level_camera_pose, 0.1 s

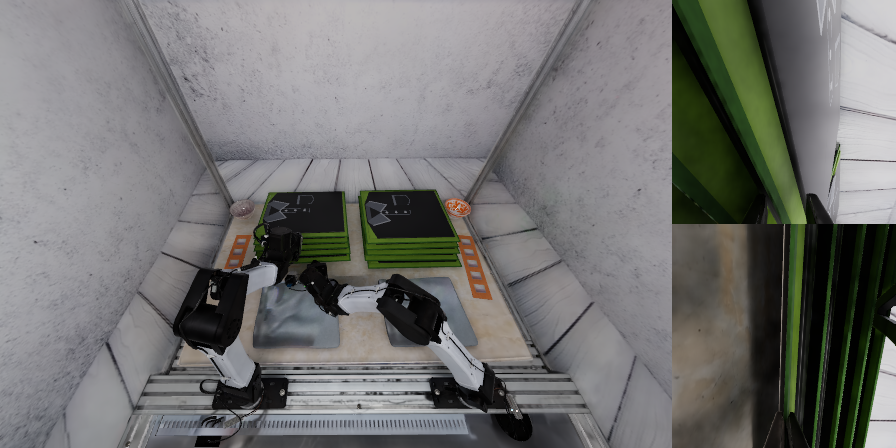R -86 755 458, -22 37 90, -5 -93 36, 4. L -152 695 537, 16 48 86, 16 -87 46, 22. Camera 801, 0 75 66, 100 1 0
R478689364478537590495407536004 L462674384516548586516413546022

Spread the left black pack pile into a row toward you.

R478689364478536590495407536000 L462673384516547587516412545022
